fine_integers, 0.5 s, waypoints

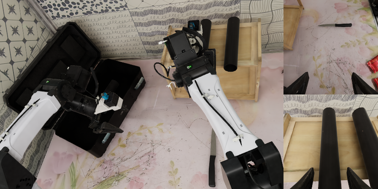R 525 -94 249, 78 -4 -62, -4 -100 2, 60. L 326 147 196, -1 -71 -70, -100 0 1, 75. Camera 0 -205 866, 50 36 -79, 19 -93 -30
52491,-9385,24921,27994,-489,13482,5980,32647,14689,19649,17610,-17451,7209,7463

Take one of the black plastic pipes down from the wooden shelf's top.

52704,-9287,23363,28193,-271,13294,5952,32649,14689,19651,17591,-17477,7221,7464
